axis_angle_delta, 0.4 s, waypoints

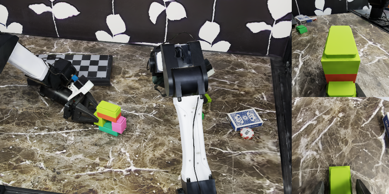R 468 -283 21, 35 -68 -64, -89 -46 0, 43. L 303 19 44, -28 -93 -25, -96 29 1, 31. Camera -565 -276 937, 73 12 -67, 16 -99 0

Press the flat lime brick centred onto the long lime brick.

right position: -0.1 0.0 -1.0; rotation: 0.43 0.58 0.69 1.5; gripper: 4.3
left position: 0.0 0.0 0.0; rotation: 0.97 -0.23 -0.04 0.1; gripper: 0.0
